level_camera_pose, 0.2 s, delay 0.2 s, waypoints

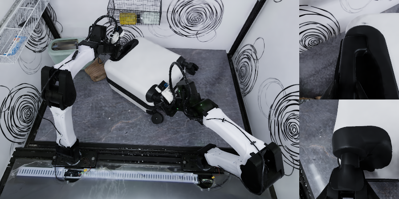R 65 713 406, -62 66 43, 60 5 80, 43. L -148 692 731, 47 62 62, 80 0 -60, 29. Camera 894, 1 86 51, 100 -2 0
R516678351438566543560505580043 L463673433547562562580500440029

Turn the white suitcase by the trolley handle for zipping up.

R519677355434564540553502585036 L457672432539563567586500449022
